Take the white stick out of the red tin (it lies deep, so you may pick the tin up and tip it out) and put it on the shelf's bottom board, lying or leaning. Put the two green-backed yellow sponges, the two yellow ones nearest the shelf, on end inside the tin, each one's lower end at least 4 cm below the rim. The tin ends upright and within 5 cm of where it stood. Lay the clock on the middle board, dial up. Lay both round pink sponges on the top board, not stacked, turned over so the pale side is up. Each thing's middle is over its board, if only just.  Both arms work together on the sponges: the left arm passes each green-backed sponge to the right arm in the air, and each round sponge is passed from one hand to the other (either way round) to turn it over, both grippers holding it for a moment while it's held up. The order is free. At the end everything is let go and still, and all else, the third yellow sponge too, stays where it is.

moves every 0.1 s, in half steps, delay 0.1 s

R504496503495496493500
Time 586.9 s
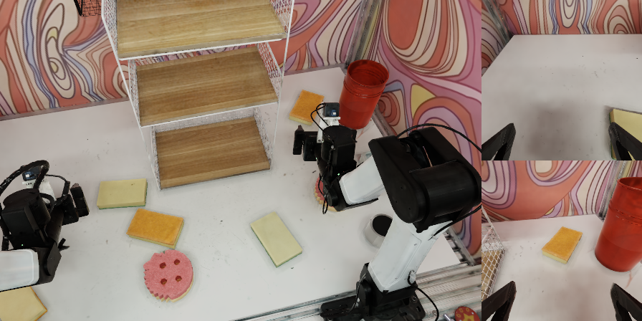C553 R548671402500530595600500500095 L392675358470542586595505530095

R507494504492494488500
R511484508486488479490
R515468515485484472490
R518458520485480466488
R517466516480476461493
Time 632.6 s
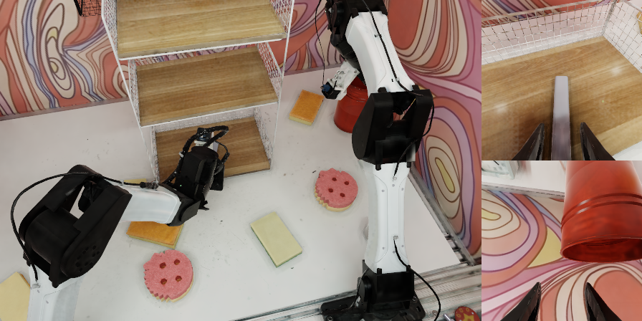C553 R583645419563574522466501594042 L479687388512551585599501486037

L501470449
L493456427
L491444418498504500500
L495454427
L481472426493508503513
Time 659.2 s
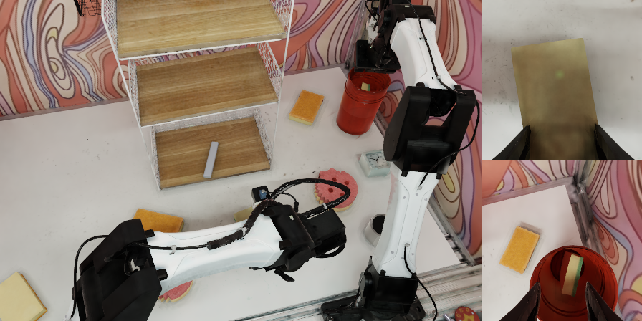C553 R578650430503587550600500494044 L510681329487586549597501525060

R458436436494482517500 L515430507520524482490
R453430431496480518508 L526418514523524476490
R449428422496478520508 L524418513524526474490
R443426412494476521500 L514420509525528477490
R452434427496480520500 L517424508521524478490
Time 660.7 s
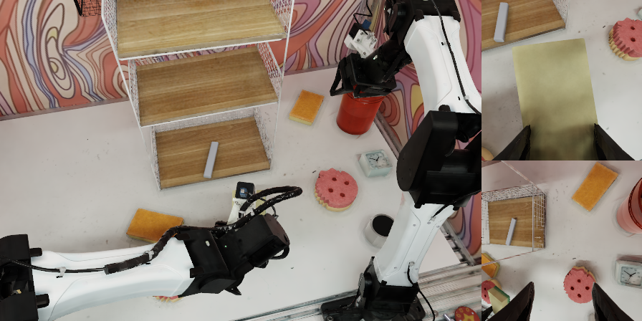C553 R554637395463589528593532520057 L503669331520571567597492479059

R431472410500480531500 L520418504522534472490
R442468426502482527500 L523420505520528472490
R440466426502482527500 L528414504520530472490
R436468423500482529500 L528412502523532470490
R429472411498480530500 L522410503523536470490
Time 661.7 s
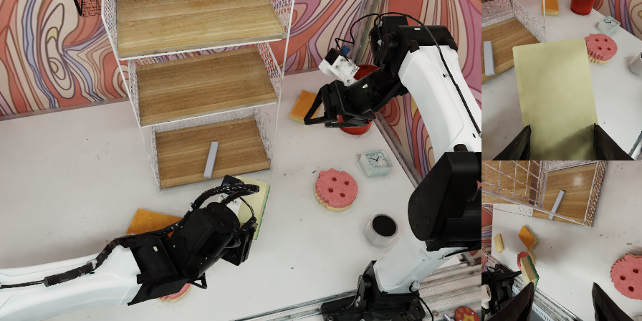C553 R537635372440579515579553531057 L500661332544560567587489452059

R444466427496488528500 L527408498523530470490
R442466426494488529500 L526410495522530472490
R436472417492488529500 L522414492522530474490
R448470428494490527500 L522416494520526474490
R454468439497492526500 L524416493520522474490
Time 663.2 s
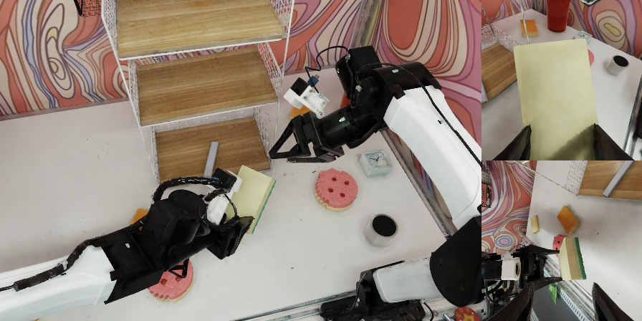C553 R516631348423564498559572537057 L499653333563548561573489433059

R489480475499498514500 L513458499509504486490
R492482480499498512500 L508480500504502493490
R494482480499498512500 L504494499
R494482480500498510500
R494482480500498510500
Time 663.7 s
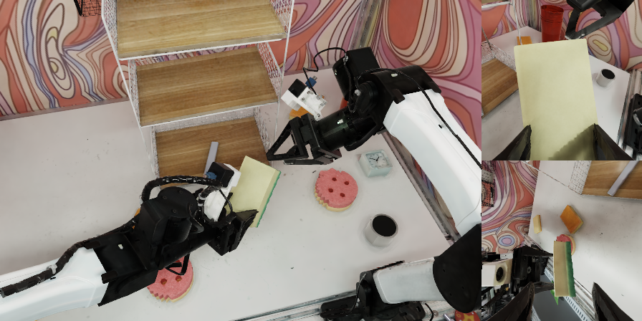C553 R515631347422563498558573536057 L501646333568540561571486430059

R495484483500498508500
R496490489499498506500
R497496495
hold
hold
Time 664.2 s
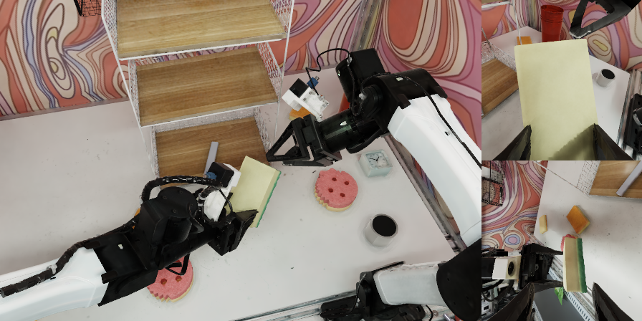C553 R515628345419559497554576537057 L501646333568540561570486430058

hold
R502504500
hold
hold
hold
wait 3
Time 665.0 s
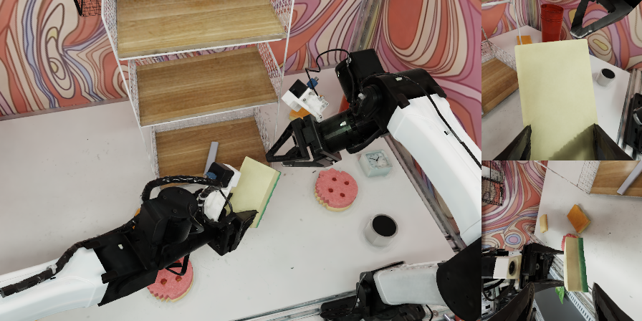C553 R514628344419559497554576537057 L501647333568541561571486431058

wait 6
R491514506
R479528512
R462544516
R450552522
R446548525504504501500
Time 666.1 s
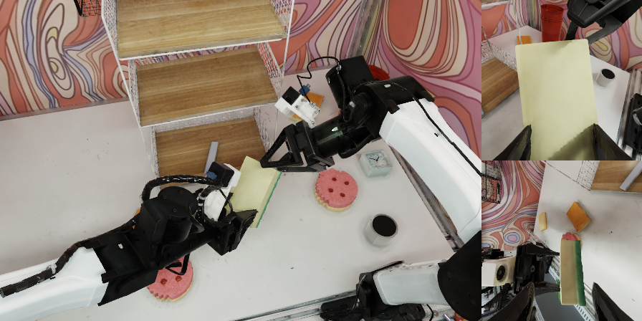C553 R511633344419559493553577536057 L501646333568540561571486431058

R447540528506506501500
R458524526508508502500
R466514524508508502500
R479504522508508502500
R488500518506506501500
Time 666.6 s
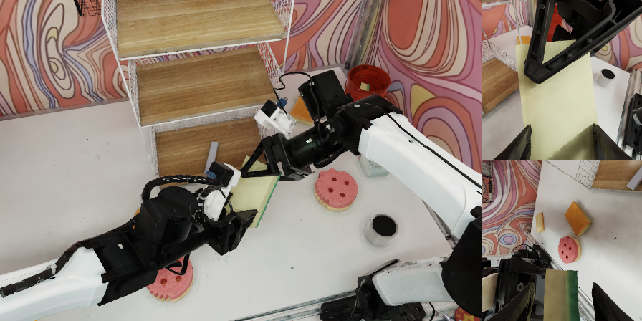C553 R503641345420559493553577536057 L501646333568540561571486431058

R493500515506506501460
R496502511504504499460
R496502509504504499462
R496502509504504499482
R498502510502504498492
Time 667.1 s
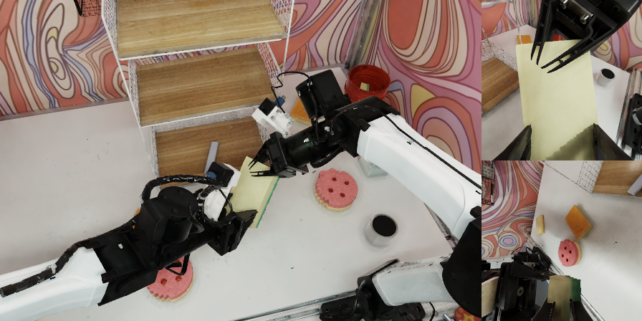C553 R502641346419558494552576538009 L501647333568541561571485431058

R500502510502506498492
R500502508500506498492
R500500508
R501498506 L502496500
R501498504 L502496500502502498538
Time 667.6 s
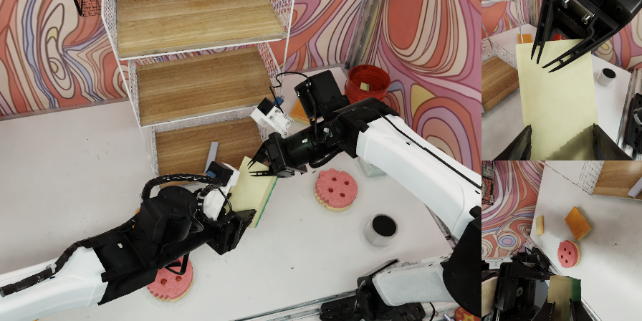C553 R501641346419558495552576539009 L500647333568541561571485431058

R503500505 L500496498502502498538
L494492491502502498531
R499496494502494502492 L483490482
R498494489503492505492 L464492468499500504500
R498494489503492505492 L446504456494500507500
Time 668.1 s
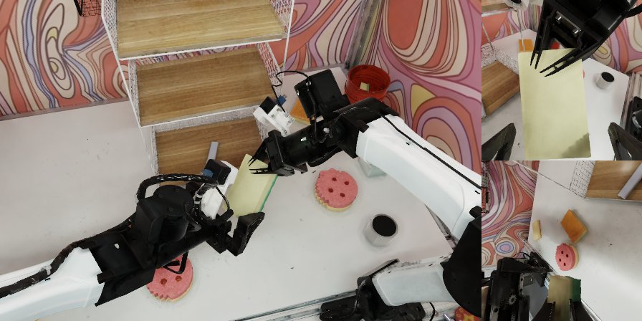C553 R502642348420560499556575534009 L500643333569537562571486431095

R514490501504494503492 L429538448488500518500
R529486510504496501492 L421568449482500525500
R532486515 L431580457482500527500
R541478521505500497492 L432596463479502530500
R549478521506502493492 L429606469477502532500
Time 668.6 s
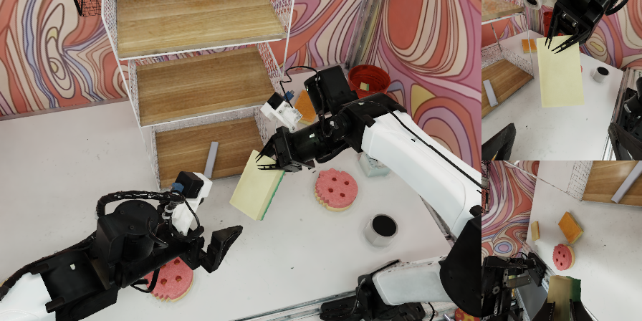C553 R505641350420560500556574536009 L491640325569538562570487430095

R558478525506506491492 L423612467477502534500
R566478524507508487492 L423614465477502534500
R572480525508510483492 L426612462477504534500
R578482527510512480492 L428614464475504533500
R558490516506508483492 L443594470478504528500
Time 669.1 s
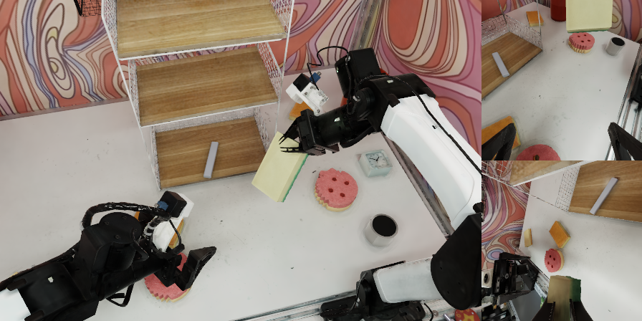C553 R518635357424564512563568537009 L477654320562553558572492431095

R555494520506510481492 L443594468478504528500
R557494528506512481492 L440596465478504528500
R571488543511518478492 L429606460475504530500
R552492533508514483492 L444588466479504524500
R549494539508512481492 L450580465479504522500
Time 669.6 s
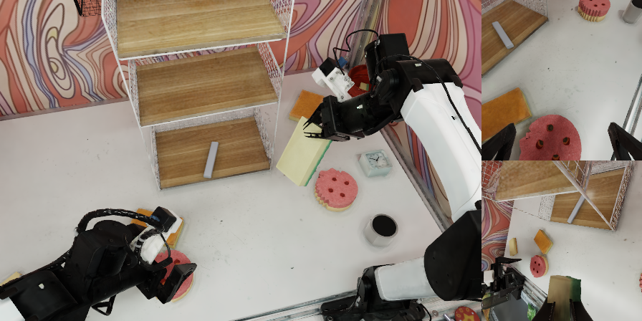C553 R529632363431569522572560535009 L469665318555564554572496431095

R551496550508514481492 L454574466481504521500
R560492566510518480492 L448578465479502522500
R558492574513520478492 L452574465479502520500
R555492579513520476492 L460566467482502517500
R553490587515522477492 L463558470483502515500
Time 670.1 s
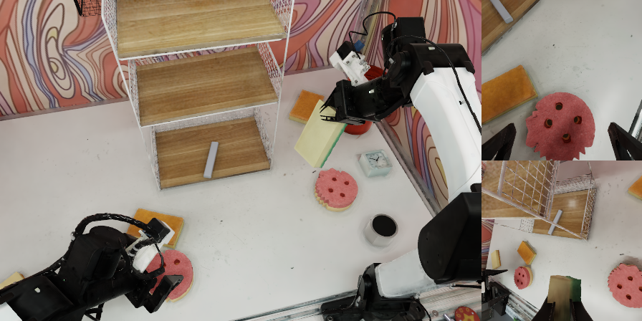C553 R538630373441574533581550531009 L461673315549572550572500430095

R541492568512518482492 L471550471483502511500
R543492568512518482492 L479542475486502509500
R547490575514520482492 L483538474486502507500
R554486591516524481492 L483536476486500507500
R544492571513520484492 L485536476486500507500
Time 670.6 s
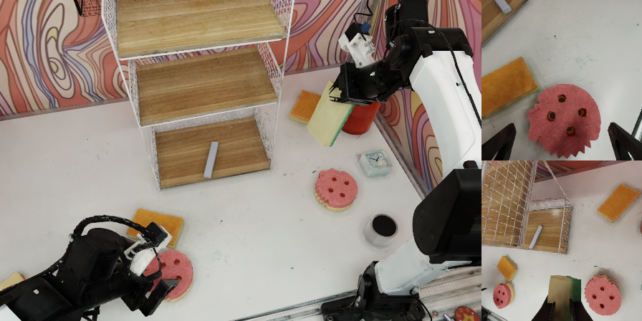C553 R546629387455577545589537527009 L459676314547574549571501430095

R544492571512522484492 L485536476484500507500
R547488575514524482492 L486532479487500505500
R554482593516526481492 L491520486491500504500
R544488573513522484492 L495512493
R546488573512524484492 L498504498
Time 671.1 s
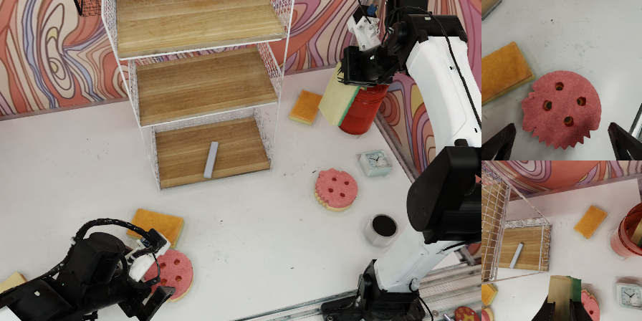C553 R551628398466577554594527520009 L457680311545578544571499429095

R549486578512526482492
R556482594515528479492
R544488573512524484492
R544492571512524484492
R544488573512526484492
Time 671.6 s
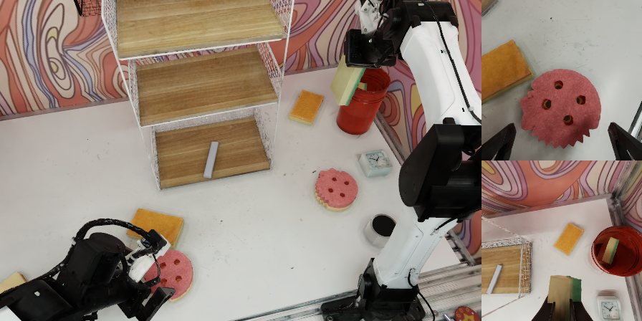C553 R559627412482576562598516509009 L457680311545578544571499429095

R546482583514526482492
R539488569512522484492
R537492557509522486492
R535492548509520488492
R531488547510518490492
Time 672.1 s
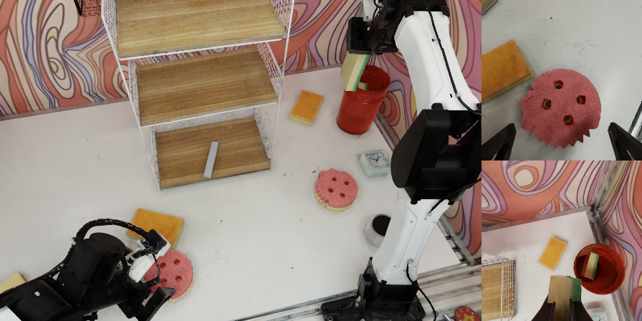C553 R565626424495574567600507499009 L457680311545578544571499429095

R525490544508516489492
R522492539508514491492
R518494532506512493492
R515498528505510495492
R515498528505510495492
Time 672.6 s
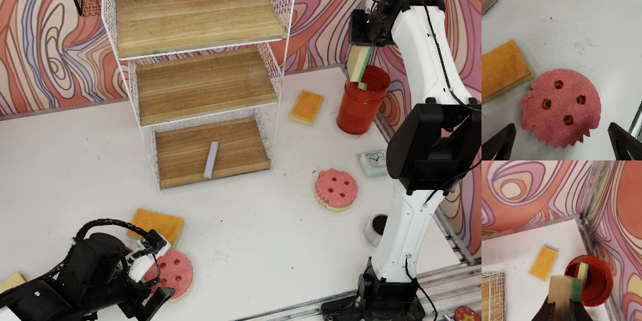C553 R568624429503572570600502494009 L457680311545578544571499429095

R514498530505510495492
R514498530505512495492
R511498525505510495492
R508500518503508496492
R505498515502506498492
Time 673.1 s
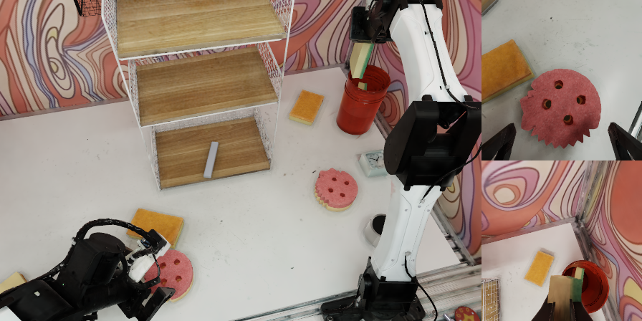C553 R570624432506571570600500491009 L457680311545578544571499429095

R503498515502506498492
R503502513
R504506511
R502508509
R499504504
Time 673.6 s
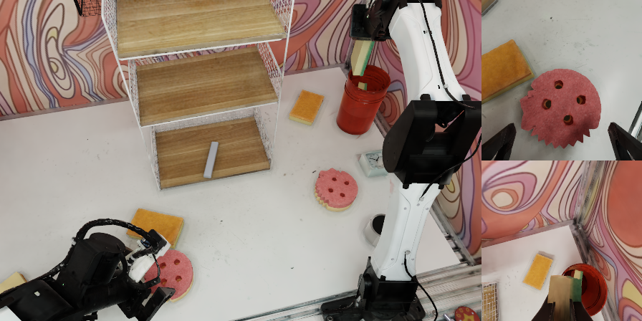C553 R571624433508570571599499489009 L457680311545578544571499429095

hold
R500496500
hold
hold
hold
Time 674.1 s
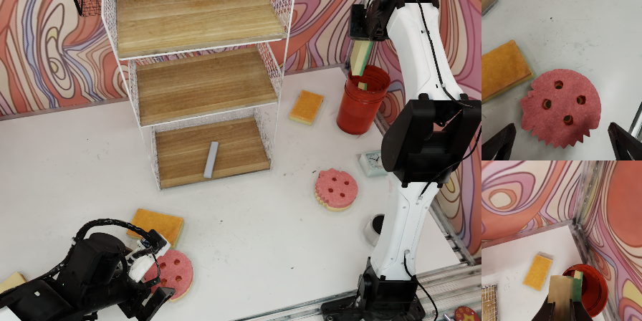C553 R571624434509570571599499488009 L457680311545578544571499429095

R513502499502502500492 L500510502
R527502498502506498492 L502522502
R547504498505512497492 L502536500
R562500497507516497492 L504542503
R575492495511520496492 L505540505
R575478495513522497492 L508534510505500495500
